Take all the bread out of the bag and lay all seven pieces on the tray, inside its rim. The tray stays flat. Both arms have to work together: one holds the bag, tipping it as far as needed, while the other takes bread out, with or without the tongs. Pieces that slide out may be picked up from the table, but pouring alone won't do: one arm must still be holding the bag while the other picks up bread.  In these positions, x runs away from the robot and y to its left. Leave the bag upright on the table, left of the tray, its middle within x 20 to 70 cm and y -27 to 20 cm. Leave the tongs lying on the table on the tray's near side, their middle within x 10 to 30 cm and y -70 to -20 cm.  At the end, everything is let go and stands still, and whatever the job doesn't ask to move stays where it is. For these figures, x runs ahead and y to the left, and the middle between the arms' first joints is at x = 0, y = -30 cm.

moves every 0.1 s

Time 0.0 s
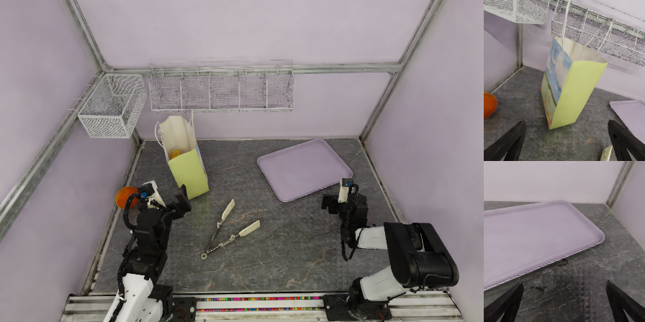C550 R594703380507540591600494494096 L440663356494517598595472511097

R506495490496502501500 L493503503494499505487
R511491479492504502500 L486506505488497511487
R515485471490506504500 L481506508483497515492
R518484467488507504500 L479502509481497518500
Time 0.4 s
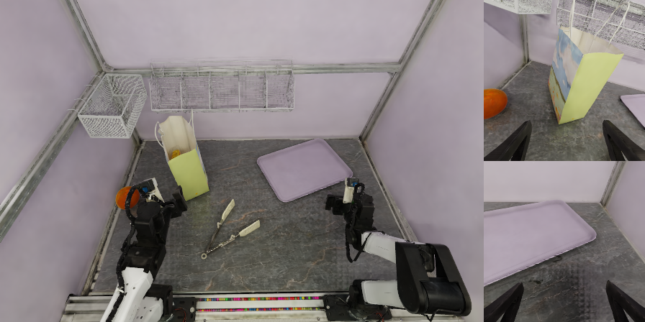C550 R597698375511544589599495491096 L436666358489529595597481517085

R517494464484508505500 L478502508480498518500
R516498463482508506500 L479505506479499519500
R516494464482508507500 L477507505477501518500
R517491464483508507500 L476508504476502518500
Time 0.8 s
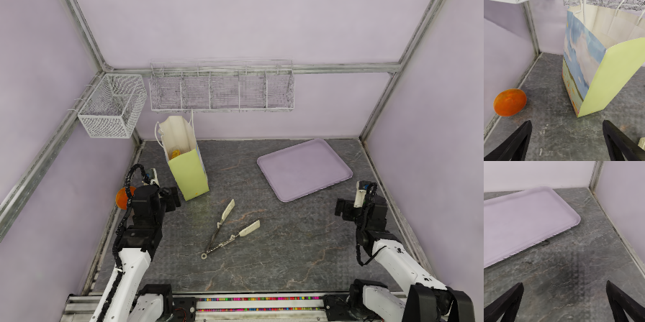C550 R604695365516556581598497483096 L429668361481546587598500521085

R516489464483507507500 L475507504476502517500
R514490462483507507500 L477508503475504516500
R512490461484506507500 L477507502475505514500
R512489461484506506500 L476506502475506513500
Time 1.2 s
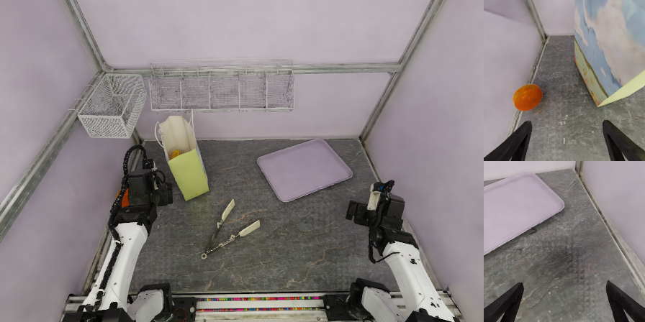C550 R610691355520568571596499474096 L422671364475564573597519517085

R512488461484505506500 L476508502474507512500
R511486462484505506500 L477510501473508511500
R510485461485504506500 L476510500472510509500
R509485461485504506500 L475510500472510508500
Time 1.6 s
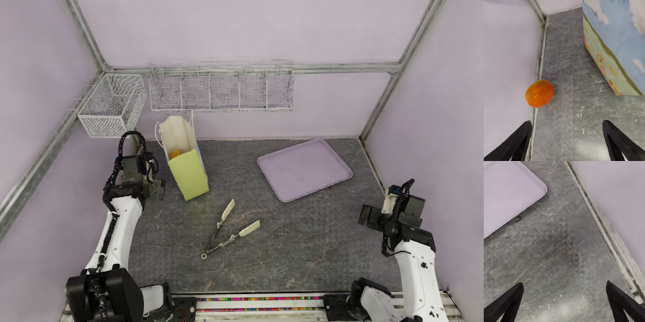C550 R616686344522578559594499465096 L414674367472578556595531506085

R503490471489502504500 L475510499472511506500
R497494482493499503500 L476511498472513505500
R493499490496497502500 L475512497472514503500
R495497494498498502500 L474513497472515501500
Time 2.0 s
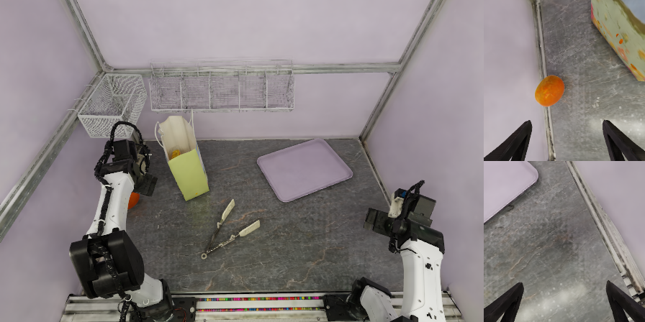C550 R617686339521583552593499464096 L404677370472588538593535489085

R496494498 L475513496473515499500
R497493499 L479512495475515498500
R499493500 L485510492478514497500
R499495500 L489508491482512497500
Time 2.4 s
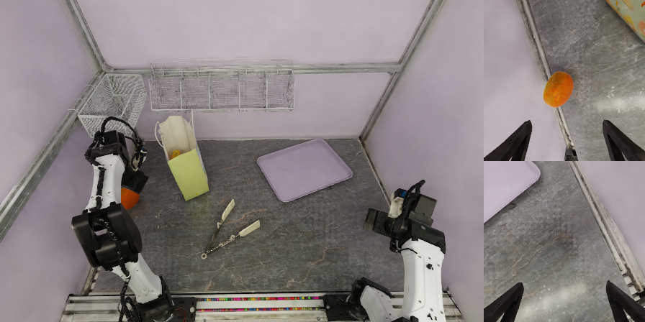C550 R617685338520583552594500465096 L396680373476594523591530472085

R500497500 L492507490485510497500
L494506491487509497500
L494506492489508496500
L494505493489507496500
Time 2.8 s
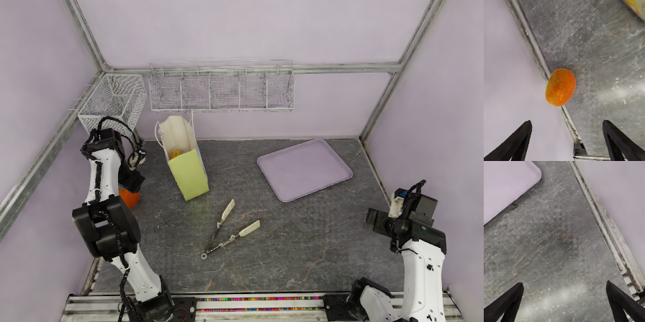C550 R616684338520583552594500465096 L393681373478596516589526462085

L494506493490506496500
L494506493490506496500
L497505492491505497500
L500504492493503497500
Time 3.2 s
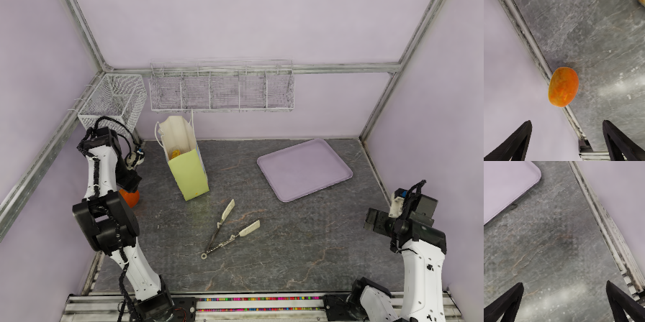C550 R617684338520583552594500465096 L391682374480597512587523457085

L502503491494502497500
L502502491495501498500
L502502493496501498500
L501502493496501498500
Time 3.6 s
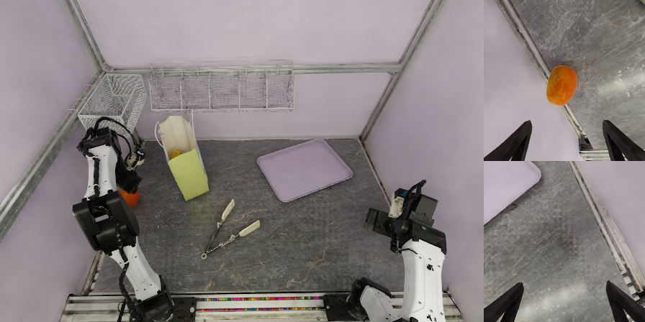C550 R617684338520583552594500465096 L391682373481598511587522456085

L501502494496501498500
L500502496497500498500
L501502497
L501501498
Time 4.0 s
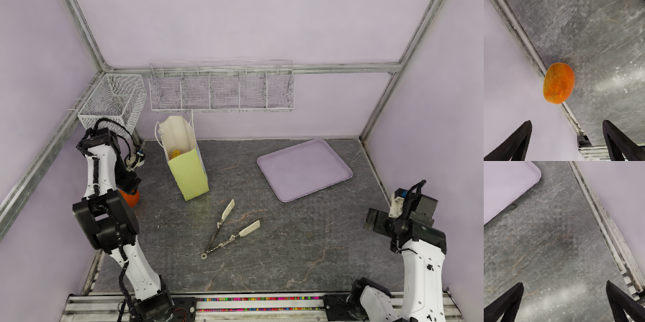C550 R617684338520583552594500465096 L391683371483598508587519455085

hold
hold
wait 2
L492512503501503497500
L484524505501505493500
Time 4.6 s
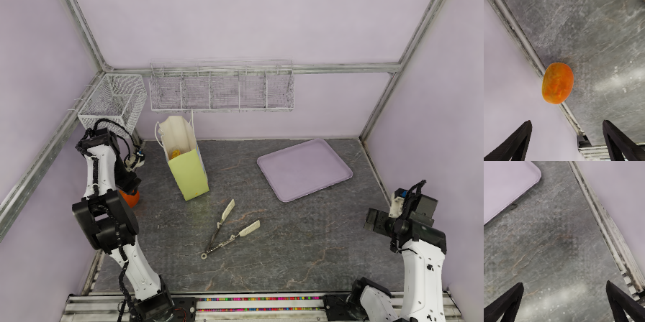C550 R617684338520583552594500465096 L390684371484598508587518454085

L480531507500506491500
L483541509500506492500
L489543511501507494500
L494537512503507496500
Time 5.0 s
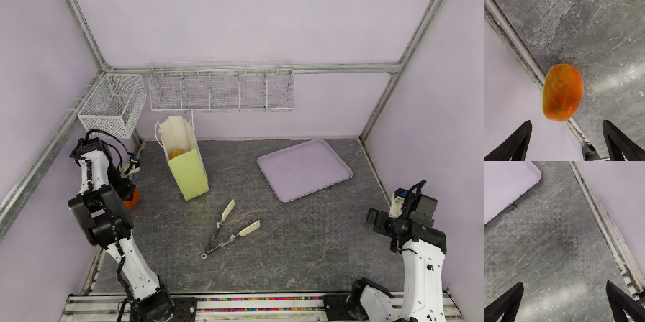C550 R617684338520583552594500465096 L384695372493600506587510451085

L496535510503505497500
L497532509502503499500
L498529508
L499524507
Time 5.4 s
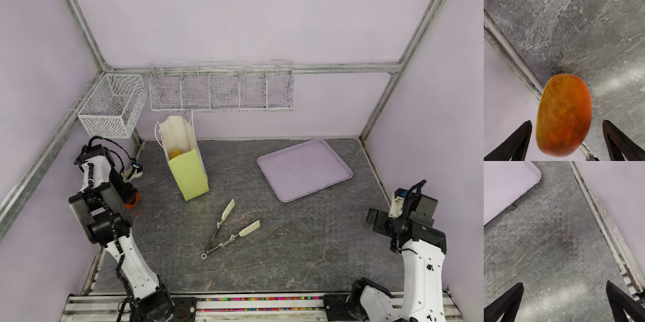C550 R617684338520583552594500465096 L383704373494600507586509449085

L500519506
L501517504
L501516503
L502517502
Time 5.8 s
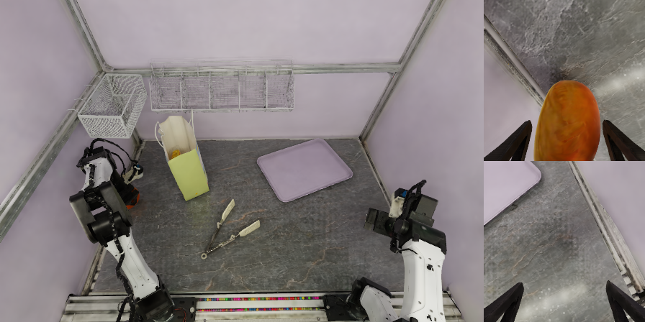C550 R617684338520583552594500465096 L383707374494599509585510449085

L502517502
L502517501
L502516501
L502513501
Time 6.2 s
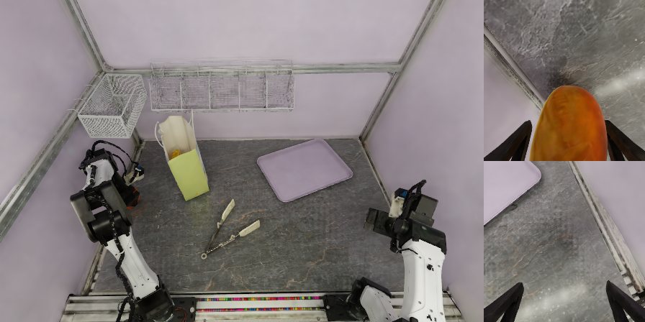C550 R617684338520583552594500465096 L382710375494599509585510449085

L503510500
L503508500
L503508499
L503507499
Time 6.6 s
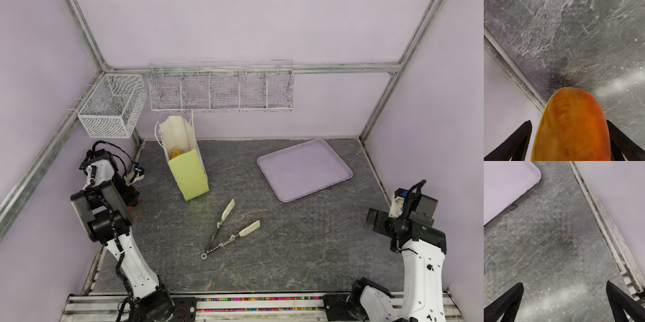C550 R617684338520583552594500465096 L382710375494599509585510449085

L503507499
L503506499
L503505500
L502503501
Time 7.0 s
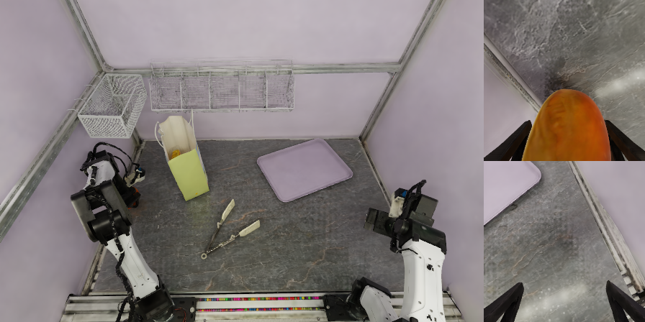C550 R617684338520583552594500465096 L383712375494599508585509449085

hold
hold
hold
L500499500500500500460
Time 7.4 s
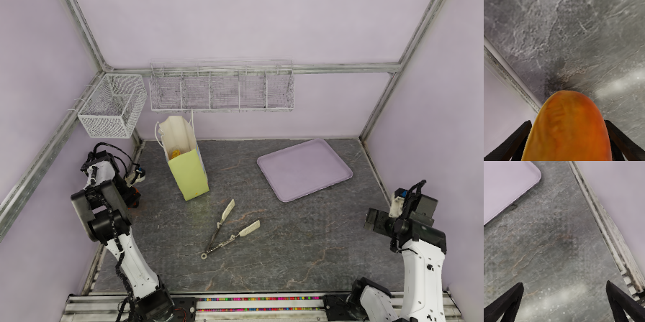C550 R617684338520583552594500465096 L383712375494599508585509449076

L500499500500500500460
L500499500500500500462
L500499500500500500482
L500499500500500500486
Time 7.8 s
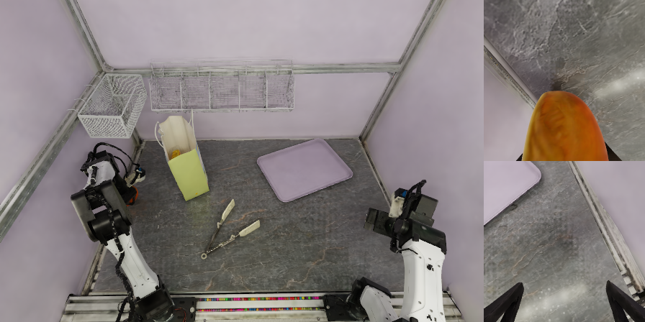C550 R617684338520583552594500465096 L383712375494599508585509449041

L500499500500500500488
L500499500500500500488
L500499500500500500488
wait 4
L503480499500502500490
L506460498499505501490
L514454495497512503490
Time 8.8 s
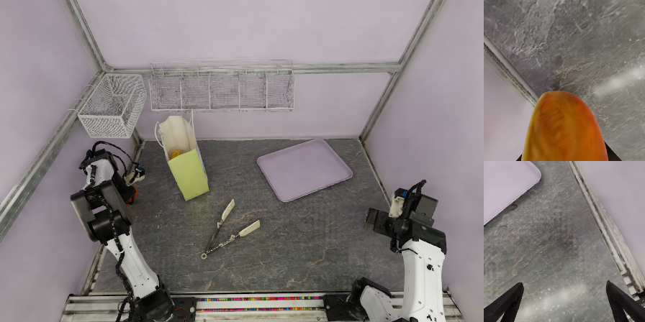C550 R617684338520583552594500465096 L383709375495600507584508447041

L521455492496519505490
L531461486494524505490
L532463485494527506490
L530466483494528506490
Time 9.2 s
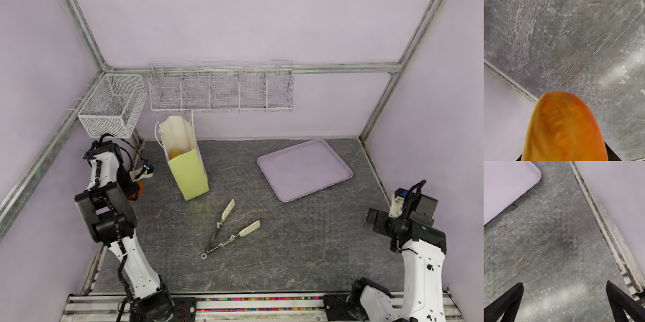C550 R617684338520583552594500465096 L392699374494600504570507428041

L529470481494528506490
L530475479494528506490
L531478479494528505490
L533478480494528506490
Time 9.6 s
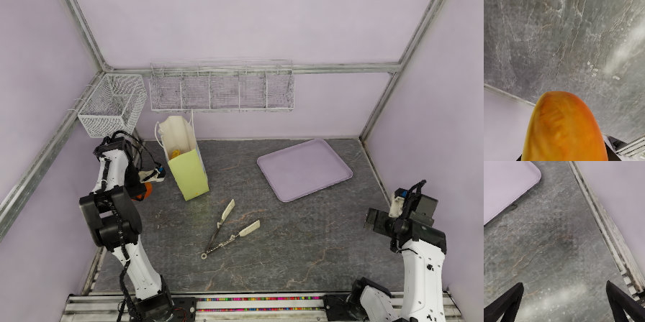C550 R617684338520583552594500465096 L403694370493600501547504412041

L534478481495528506490
L537480482495528507490
L539480482495527507490
L528484485497520506490
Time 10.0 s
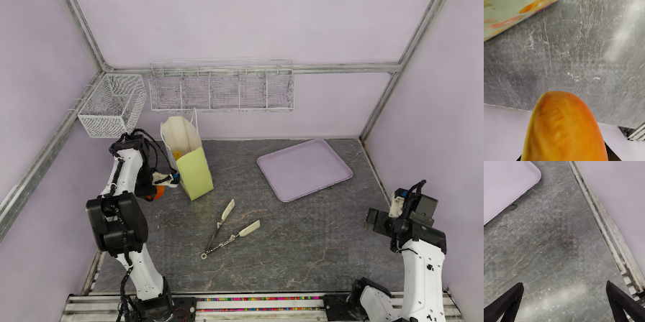C550 R617684338520583552594500465096 L416689367489599500519502402041

L528486486498517505490
L530486487499515504490
L536485487500516504490
L529486489500513504490
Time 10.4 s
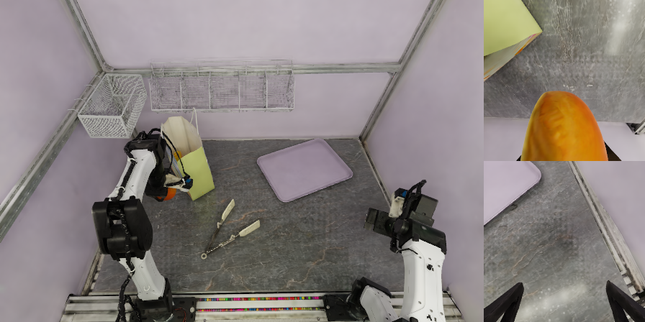C550 R617684338520583552594500465096 L428687366488599501502502400041

L529487489502509503490
L530489491503506501490
L536489492504506501490
L529489494504504501490
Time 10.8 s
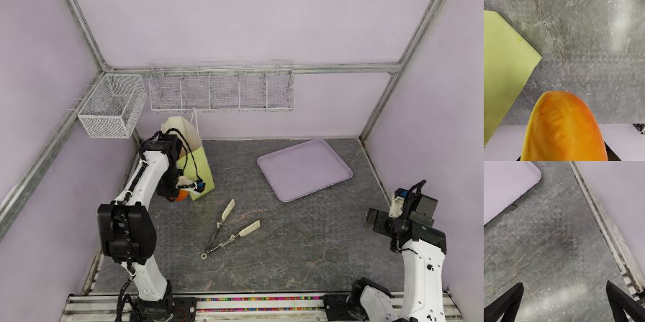C550 R617684338520583552594500465096 L440685365488599504490503401041

L530490495504501499490
L531490497505498497490
L539490498505498495490
L533490498505498496490
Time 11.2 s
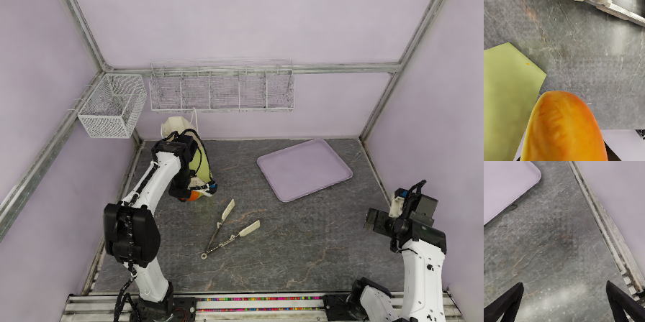C550 R617684338520583552594500465096 L450685364490599506487505401040

L534489502506496494490
L535488506507493493490
L543487509508492491490
L536490509507494492490
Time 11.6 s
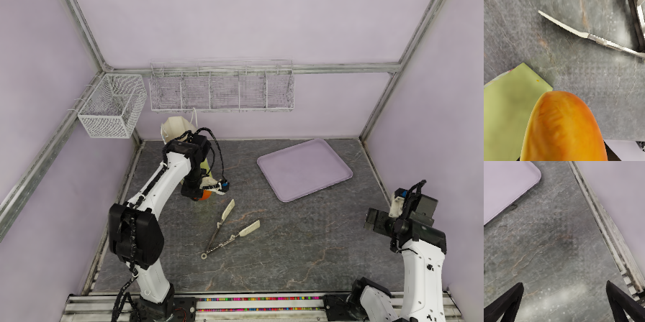C550 R617684338520583552594500465096 L461682364495599510489510401040

L536494510505492491490
L537497512504490490490
L545497515504489488490
L538496512504491490490
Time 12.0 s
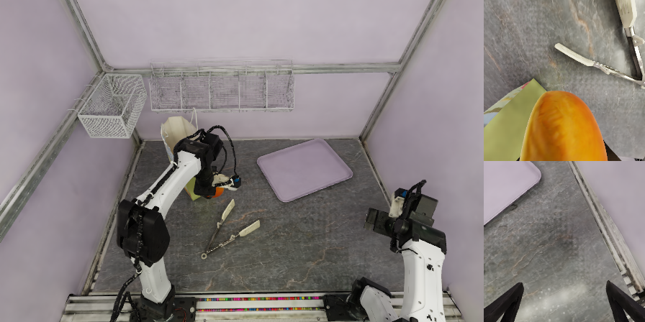C550 R617684338520583552594500465096 L473683367502599512495512401040

L538495513504489489490
L539495514504487488490
L547495516504485486490
L539496513503488488490
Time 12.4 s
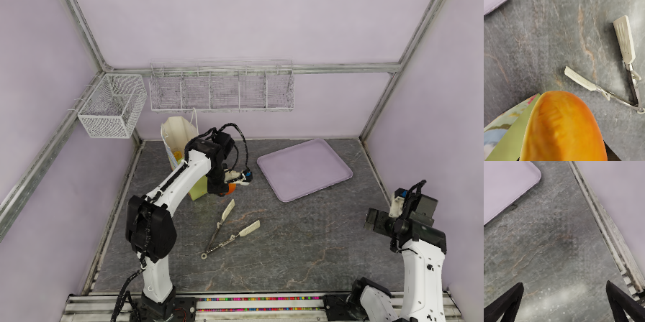C550 R617684338520583552594500465096 L484683370510599514506513401040

L540496514502487487490
L541495516501485485490
L544495518501484484490
L549496518500484483490
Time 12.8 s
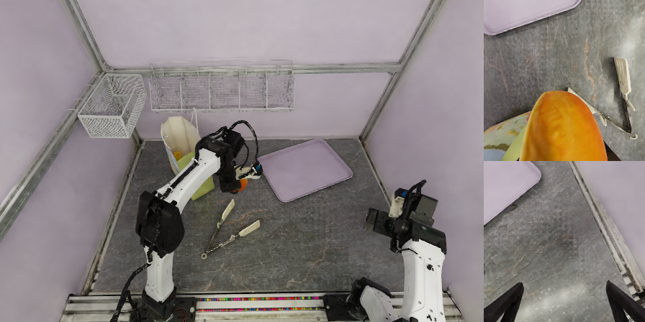C550 R617684338520583552594500465096 L494684373519597514519511402040

L550496518500483483490
L547495518500484483490
L548495518499483482490
L549494519499483481490
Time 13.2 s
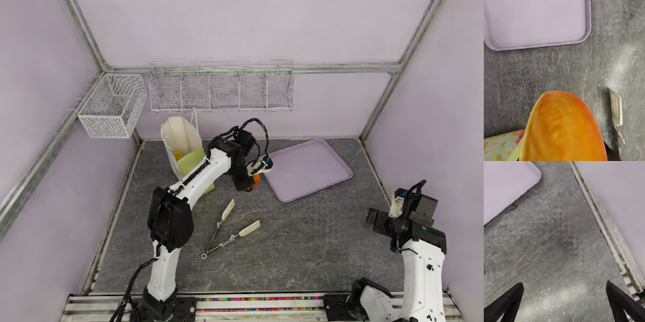C550 R617684338520583552594500465096 L507686377529595514533504406040

L545493519499484483490
L547494519498484482490
L550494519497484481490
L544494518498486482490
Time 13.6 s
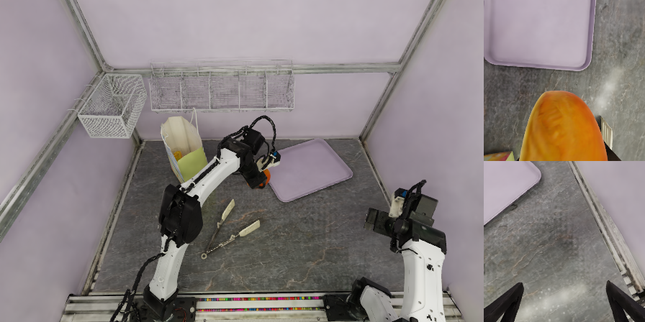C550 R617684338520583552594500465096 L518687381539591515547495412040

L546495518497486482490
L549494519496485480490
L545492519497487482490
L547494519496487481490
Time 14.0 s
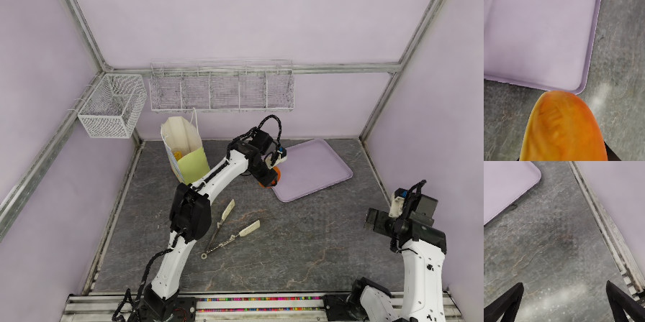C550 R617684338520583552594500465096 L529690385548587515556483419040

L548494519495486480490
L544492518496488481490
L545495518496488480490
L548496518495488479490
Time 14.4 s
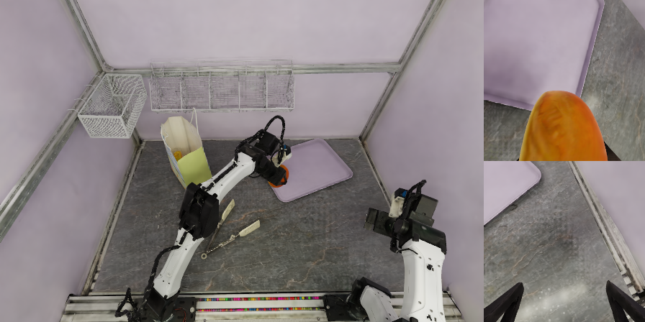C550 R617684338520583552594500465096 L540694388557581514563469428040

L545494518497489480490
L546498518496490479490
L546501518496490479490
L545499519497491479490
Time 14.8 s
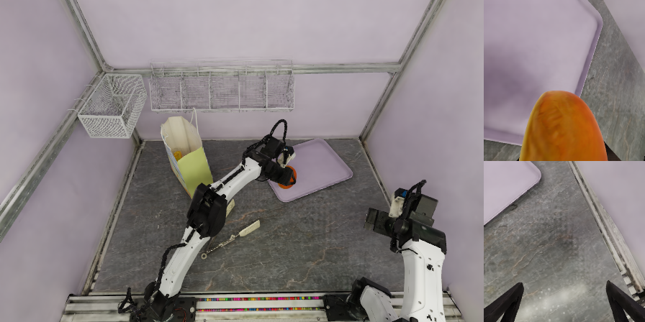C550 R617684338520583552594500465096 L550701392565574514565455439040

L539504517499493482490
L532503514500495484490
L526500512502497486490
L522499511503498488490
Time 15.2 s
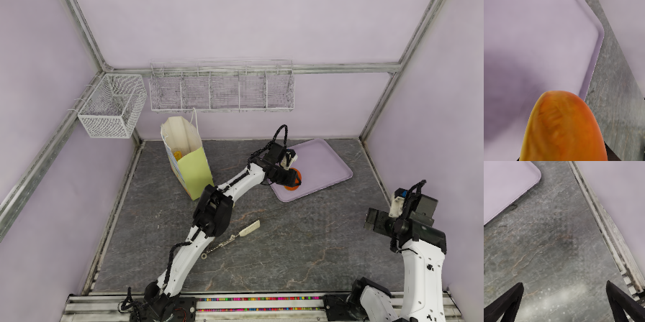C550 R617684338520583552594500465096 L556707395571569515564446445040

L519500509503498490490
L516500506503499491490
L513501504503500493490
L512500503503500494490
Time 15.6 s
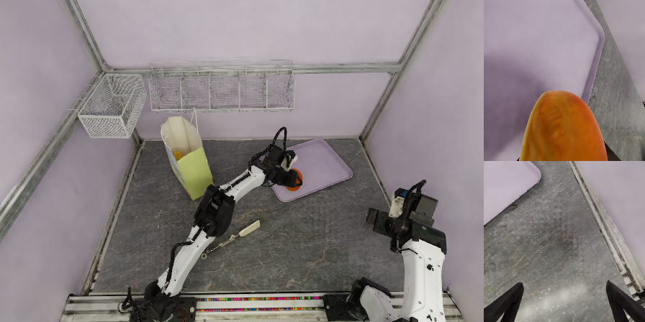C550 R617684338520583552594500465096 L558710396573566516563444446040

L511500503504500494490
L510502503504500495490
L510503502503501495490
L510499503504501495490
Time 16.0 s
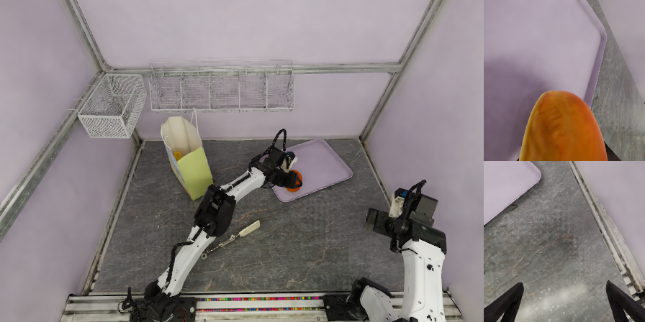C550 R617684338520583552594500465096 L558712396574565517562443446040

L510499502503501495490
L509499502503501496490
L508499502503500496490
L508498502503500497490
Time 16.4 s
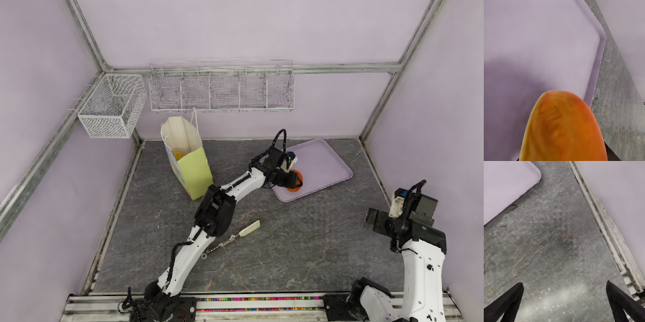C550 R617684338520583552594500465096 L558712396574565517562443446040

L508498502503500497490
L507498501503500497490
L507498501502500497490
L505499501
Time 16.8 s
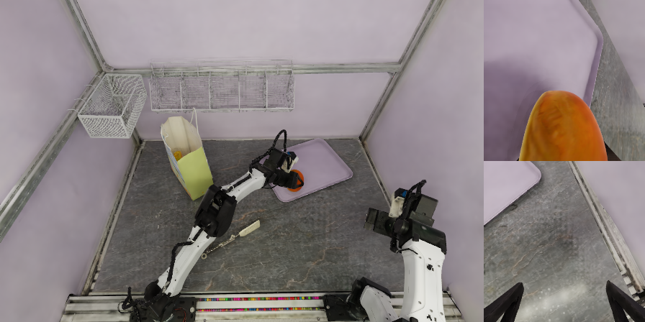C550 R617684338520583552594500465096 L560712396576563518560443445040

L503499500
hold
hold
L499499501500500500540
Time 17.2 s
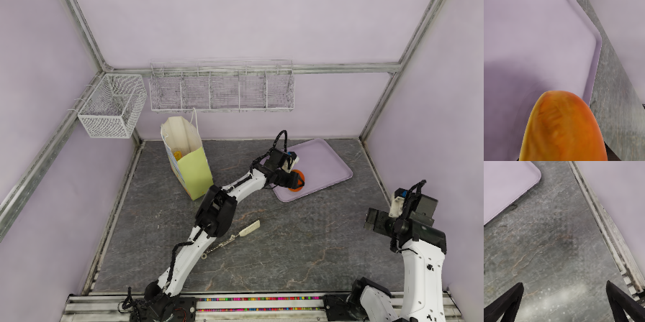C550 R617684338520583552594500465096 L561712396576562518560443444046

L499499501500500500540
L499499501500500500531
L499499501500500500506
hold
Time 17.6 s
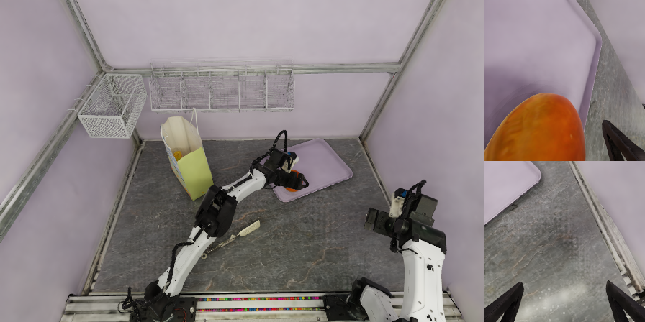C550 R617684338520583552594500465096 L561712396576562518560443444083

hold
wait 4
L483486496
L466473492
L452459486
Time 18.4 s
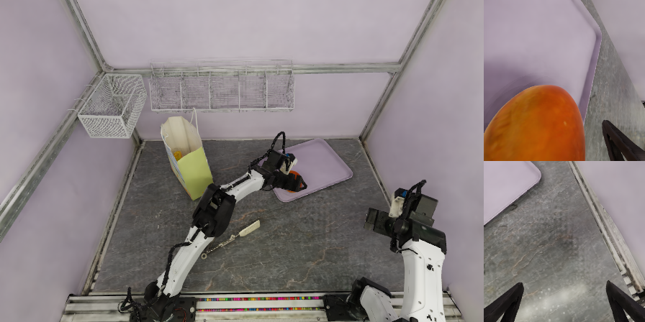C550 R617684338520583552594500465096 L556712393576563516560442445084

L443448487501500501500
L448445489504500501500
L455447486506501502500
L462456480505501504500
